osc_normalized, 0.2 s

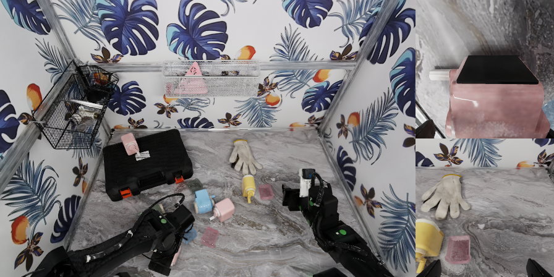R 298 -263 178, 89 0 -45, 0 -100 0, 80. L 124 181 46, 0 2 -100, 94 -33 -1, 91. Camera -96 56 872, 67 -1 -74, -2 -100 0

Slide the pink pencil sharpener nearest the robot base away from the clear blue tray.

[0.000, 0.000, 0.000, 0.000, 0.000, 0.000, -0.73, -0.001, -0.003, -0.036, 0.000, 0.000, 0.000, -0.97]
